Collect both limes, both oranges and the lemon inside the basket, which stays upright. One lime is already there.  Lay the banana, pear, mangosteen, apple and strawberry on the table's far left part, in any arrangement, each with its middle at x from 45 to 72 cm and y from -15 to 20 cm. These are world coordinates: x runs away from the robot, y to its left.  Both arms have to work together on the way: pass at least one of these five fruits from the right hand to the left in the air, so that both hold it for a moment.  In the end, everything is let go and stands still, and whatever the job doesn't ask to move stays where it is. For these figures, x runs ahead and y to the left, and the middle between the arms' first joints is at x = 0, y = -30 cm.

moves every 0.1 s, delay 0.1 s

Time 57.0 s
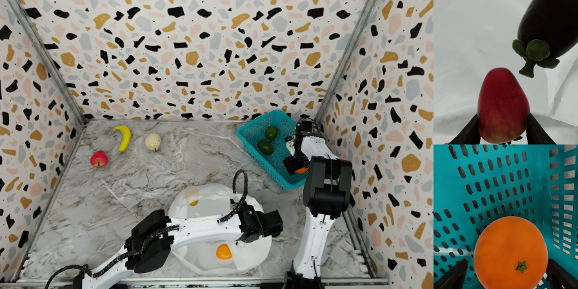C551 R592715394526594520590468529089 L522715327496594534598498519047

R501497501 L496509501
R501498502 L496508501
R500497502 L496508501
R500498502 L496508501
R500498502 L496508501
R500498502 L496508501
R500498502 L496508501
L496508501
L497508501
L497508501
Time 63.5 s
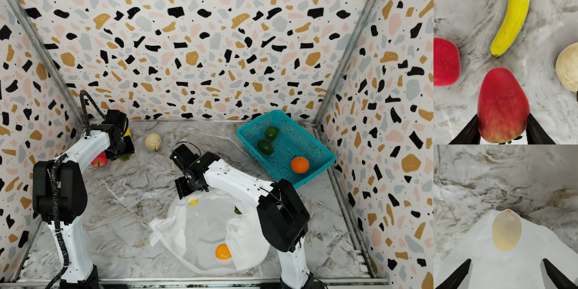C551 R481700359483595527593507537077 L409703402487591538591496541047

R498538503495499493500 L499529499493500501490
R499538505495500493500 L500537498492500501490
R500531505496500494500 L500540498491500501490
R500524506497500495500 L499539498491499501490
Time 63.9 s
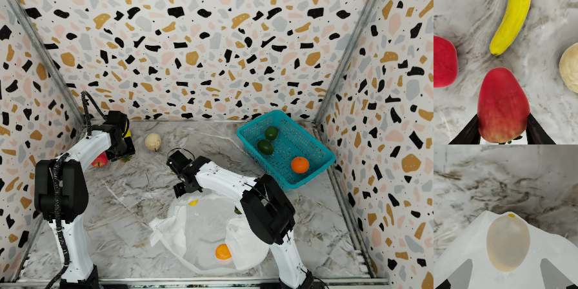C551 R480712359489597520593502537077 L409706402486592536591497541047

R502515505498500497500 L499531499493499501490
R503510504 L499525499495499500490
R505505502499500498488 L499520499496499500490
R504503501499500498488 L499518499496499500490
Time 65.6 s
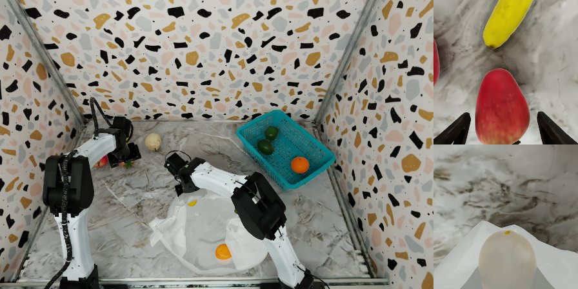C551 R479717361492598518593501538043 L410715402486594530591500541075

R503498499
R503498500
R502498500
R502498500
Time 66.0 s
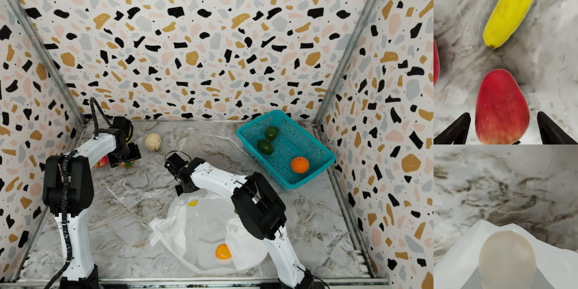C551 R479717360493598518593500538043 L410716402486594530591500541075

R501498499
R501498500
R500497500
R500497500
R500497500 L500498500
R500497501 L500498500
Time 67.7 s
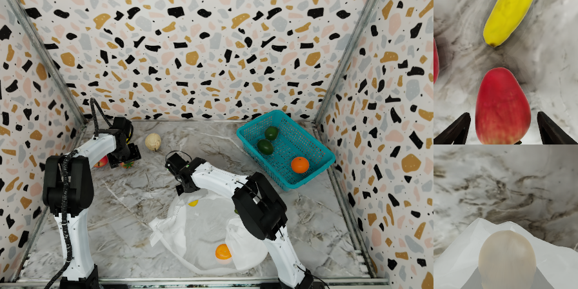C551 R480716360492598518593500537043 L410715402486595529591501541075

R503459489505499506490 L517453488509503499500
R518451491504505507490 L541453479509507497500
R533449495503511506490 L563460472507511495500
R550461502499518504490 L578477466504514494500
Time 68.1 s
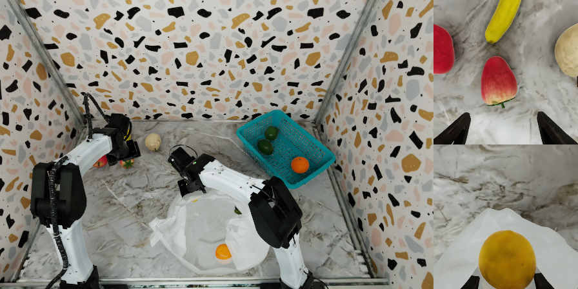C551 R483702359486596525593505536043 L416702397489592538593496537075

R562474510495524501490 L581489464502514492500
R567488515492528500490 L579496463500514491500
R566495515490529499490 L578496466500514491500
R564497516490529500490 L579494468501514490500
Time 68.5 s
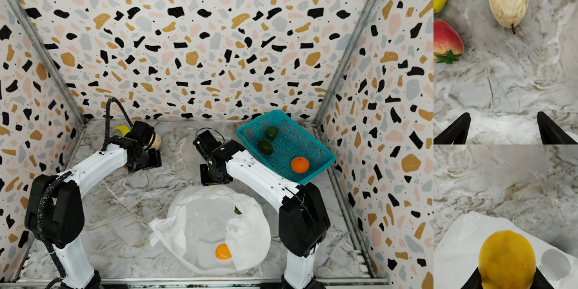C551 R503689364489595528599508510043 L441697383501591540598491518075

R562495517491529501490 L581494467501514490500
R559491521493529502490 L581495465500514490500
R557491523493529503504 L581496465499514490500
R556494524493529503500 L580496466499514490505
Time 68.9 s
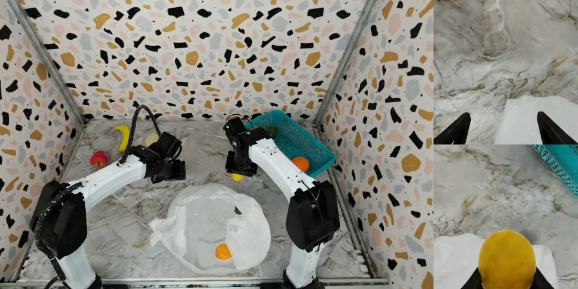C551 R526686371498597524597507476042 L467696371514591539599485499075

R557502524491529503490 L581496468499514490505
R557510524490529503490 L584496470499513489500
R557513524490529504490 L587501471498513490500
R553512525492526504504 L582506471497511491500
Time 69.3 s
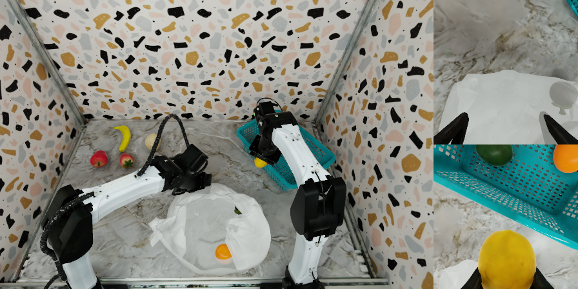C551 R547682381504598522583509445042 L491693358528589535596477482080

R550512525493523504500 L577508473497510492500
R539514523494518504490 L564508479497508493500
R531518520495514504490 L555508485498506494500
R517522514495508503504 L539510493498504496500
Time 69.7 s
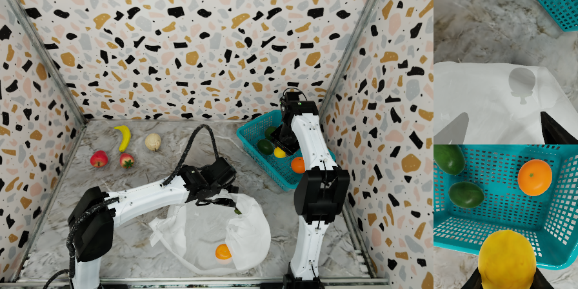C551 R567681390507598519564510424042 L514694348538588529590471469080

R507523511495503503500 L529512497498502498500
R499520508495500503490 L519511500
R496517507496499503490 L514509501
R495515505497499502504 L511507500
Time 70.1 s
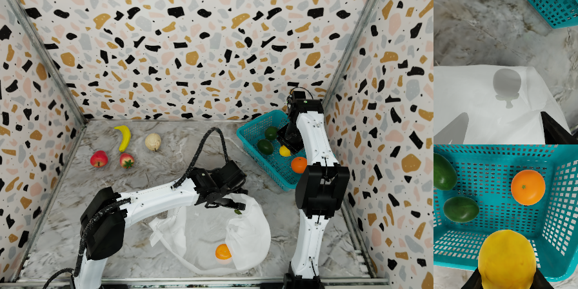C551 R570683392507598517561509422042 L519695347539587528590470468080

R495515504497499502500 L510506500
R495515504496499502490 L508506499
R496515504496499502490 L505505498
R497514503497499502504 L504501499
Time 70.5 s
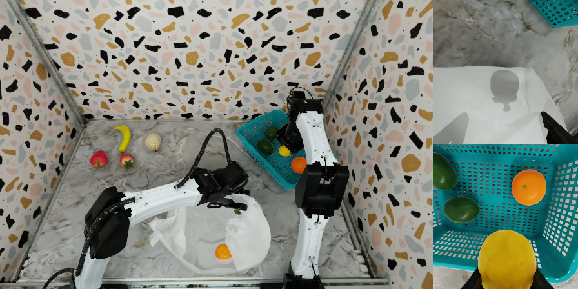C551 R570684393507598517561509422042 L521697347539588527590469468080

R497510501 L503499501
R498503500499500501490 L502498501
R499502500
R500502500500500500504
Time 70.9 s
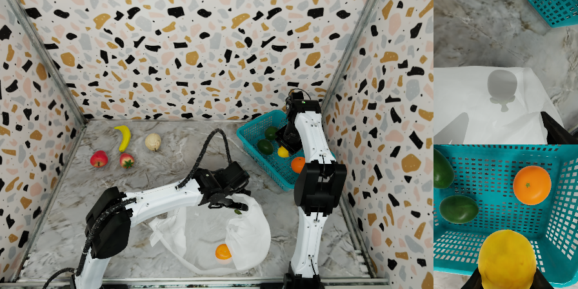C551 R569686393505599515562508422042 L522697347540587527589469468080

hold
R500501500500500500490
hold
R500501500500500500504
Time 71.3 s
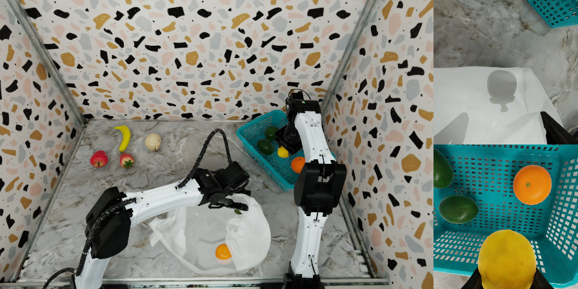C551 R569687393505599514562508422042 L522697347540587527589468468080

R500505506502500500500 L498506500501502504500
R500509511504500500500 L496511499501504507500
R500522514504500500490 L501520500501507510500
R501533516503500500490 L504528500502509513500
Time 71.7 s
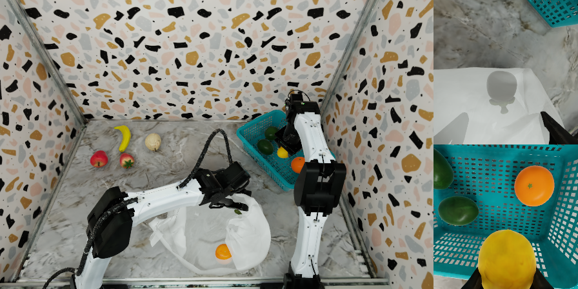C551 R569689394505599515562509422042 L522698347540588527589470467080

R500547511500500500504 L508532502501507511500
R500555507497500500500 L508534504499504509500
R500552500495500500500 L505531505499501507500
R500543497494500500490 L504527507499500506500
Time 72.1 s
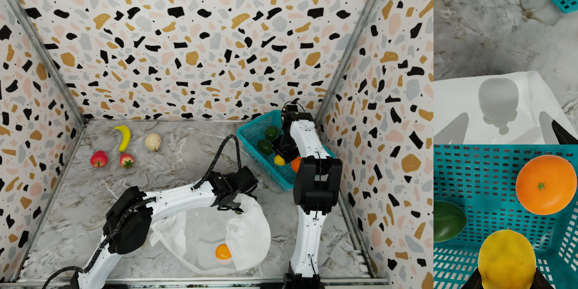C551 R569704394505599511561505421042 L527708348535591524589476462080

R500529498495500500490 L501521506500500505500
R500521499497500500504 L501518506500500505500
R499514499497500500500 L498513505500500504500
R499511497 L497509504500500504500
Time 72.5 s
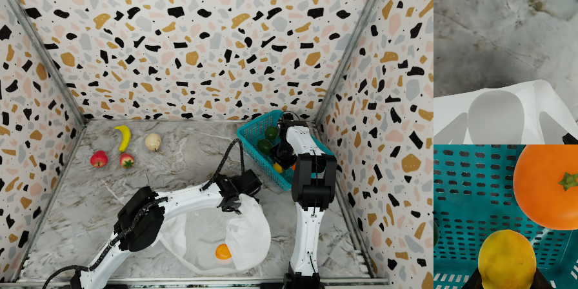C551 R569715393505600505561501421042 L530716350533592522590477463080

R499507497498500500490 L495506503500500504492
R499504497 L495503502501500503492
R499502498498500500531 L493501501501500503463
R499502498498500500531 L492499501501500503467
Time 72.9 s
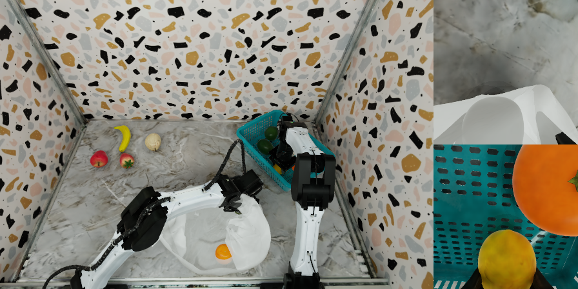C551 R569716393505600504561500421047 L531716350533592523590477462065

R499502498498500500520 L492499501501500503483
R499501498 L492500501501500503495
L492500501501500503495
L492500501501500503495
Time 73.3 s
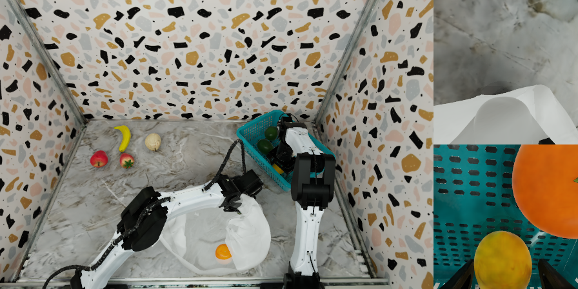C551 R569717393505600503561500421072 L531716350533592523590477462046

R500498500 L492500501501500503505
R500498501 L492500501501500503500
L492500501501500503500
L493499500
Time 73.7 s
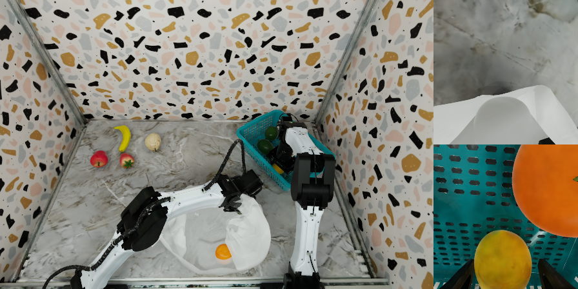C551 R569717393505600503561500421072 L530717351532592523590478462046

L494499499
L496498499
L496497499
L497497499
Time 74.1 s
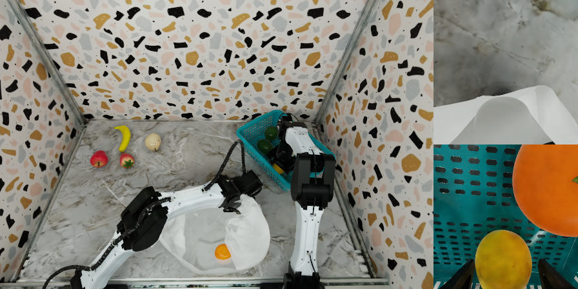C551 R569717393505600503561499421072 L530717351531592523590479462046

L497497499
L499497499
L500497499
L501498500
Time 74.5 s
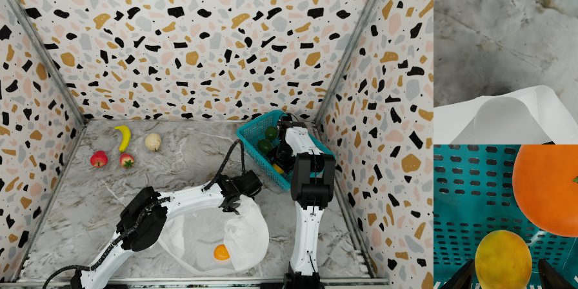C551 R569717393505600503561499421072 L529717350529593523591481462046

L502498500
L502498501
L502497501
L502497501
L502497500
L502498500
L502498500
L502498501
L502499501
R500493500502500500500 L502492501500500498490
R500486500504500500500 L503485500501500497490
R499465501509499499500 L501466501503500494490
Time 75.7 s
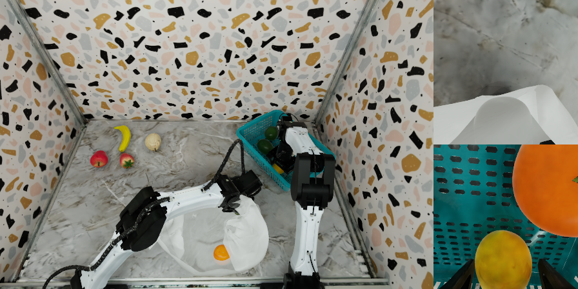C551 R569717393505600503561499421072 L528716350529593523591481462046

R499444500514499498500 L500450502505500491490
R493422492521497497500 L479449514504497492490
R488408485526494496500 L460455526504494494490
R478418467525491495500 L442475539502491497490
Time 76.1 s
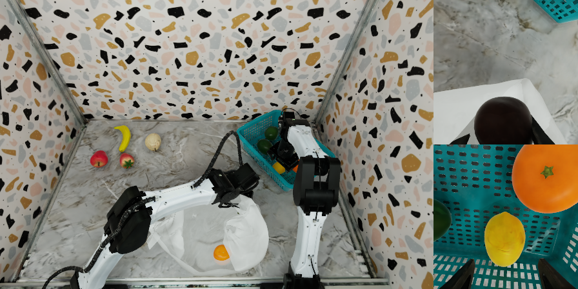C551 R568705391505599513563507422072 L526702351536589528589476462046

R471434457523488494500 L435489546501490499490
R465458445519485494508 L436499544500490500490
R463473441517482494508 L439502541500491500490
R463484440518480495507 L441502539501490499490
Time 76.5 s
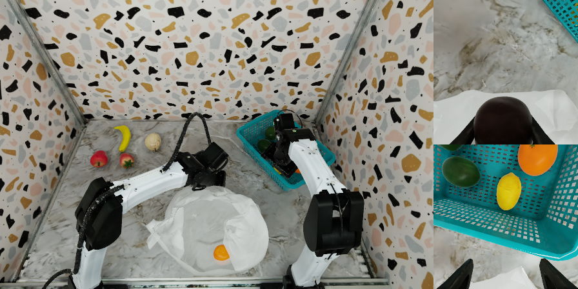C551 R556686373505595532573518434077 L502697365531589533594477475046

R462488440520478496500 L440500540502490498490
R461492441522475498506 L439500542502489498490
R460494442524473500500 L439501543503489498490
R461498442525470504506 L440503543503489498490
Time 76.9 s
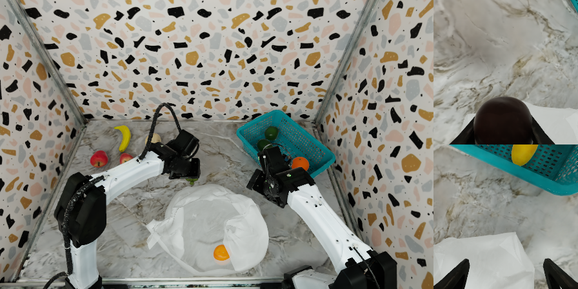C551 R541685348496589545588524459085 L479697378525590537597477490046

R460501441525467507500 L439505541503489498490
R459504440523463509505 L439506542503489498490
R457506440521460510500 L438506542503489498490
R456506446517461509500 L442508540503490499490
